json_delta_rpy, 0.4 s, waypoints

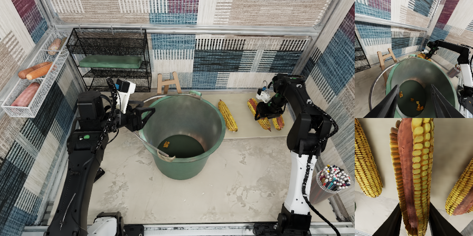R 485 -330 78, 11 18 -98, 17 -97 -16, 47. L 315 183 353, 63 -74 -24, -70 -67 26, 59. Camera -147 94 885, 62 -2 -79, -2 -100 1

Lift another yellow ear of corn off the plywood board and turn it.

{"right": {"position": {"x": -71.1, "y": -40.7, "z": 13.2}, "rotation": {"roll": -0.1, "pitch": -0.3, "yaw": 35.3}, "grip": 0.02}, "left": {"position": {"x": -0.1, "y": -0.2, "z": -0.2}, "rotation": {"roll": 0.0, "pitch": 0.0, "yaw": -0.1}}}
